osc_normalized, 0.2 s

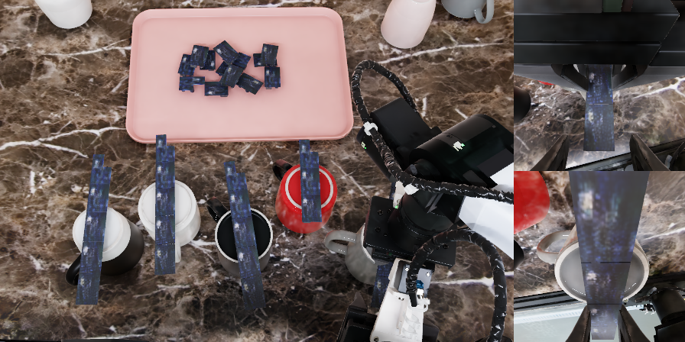R 154 -190 134, -15 3 -99, -24 -97 0, 25. L 91 -175 129, 70 -16 -70, -23 -97 0, 56. Camera 5 -9 787, 38 -1 -93, 1 -100 2

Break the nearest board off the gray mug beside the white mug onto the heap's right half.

[0.000, 0.000, 0.000, 0.000, 0.000, 0.000, 1.00, 0.001, 0.000, -0.002, 0.000, 0.000, 0.000, -0.20]
